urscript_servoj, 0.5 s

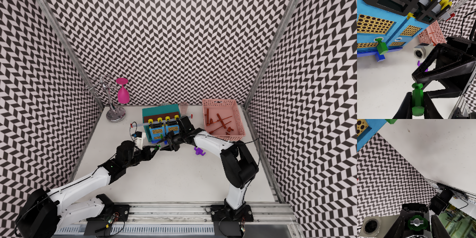R joints 34 103 70 -13 -53 95, 289 52 162, -10 89 -44, -67 -39 -63, 35. L joints -35 63 29 10 12 -43, 271 74 166, 61 -68 -40, -29 -66 69, 12. Camera -119 -55 878, 64 1 -77, 0 -100 -1
servoj([0.5950, 1.7926, 1.2181, -0.2309, -0.9230, 1.6590]) # right
rq_move(158) # right
servoj([-0.6110, 1.0947, 0.5053, 0.1670, 0.2065, -0.7440]) # left
rq_move(222) # left

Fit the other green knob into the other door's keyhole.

servoj([0.4479, 1.6913, 1.2742, -0.6058, -0.9620, 1.3356]) # right
rq_move(156) # right
servoj([-0.6177, 1.1034, 0.4878, 0.2176, 0.1850, -0.7723]) # left
rq_move(255) # left
